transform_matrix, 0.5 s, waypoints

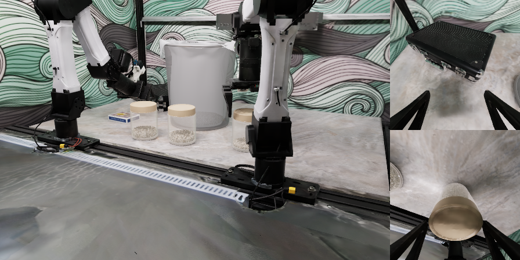R 204 -182 108, 0 -1 -100, 52 -85 1, 94. L 390 320 71, 86 3 -51, 4 -100 2, 94. Camera -626 -463 324, 84 45 -30, 47 -88 0
right matrix: 0.854 0.521 0.001 0.204 0.521 -0.854 -0.008 -0.182 -0.003 0.007 -1.000 0.108; gripper: 0.094
left matrix: 0.506 0.042 0.861 0.390 0.035 -0.999 0.028 0.320 0.862 0.015 -0.507 0.071; gripper: 0.094

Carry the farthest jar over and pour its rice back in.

right matrix: 0.857 0.515 -0.010 0.208 0.515 -0.857 -0.014 -0.180 -0.016 0.007 -1.000 0.107; gripper: 0.054
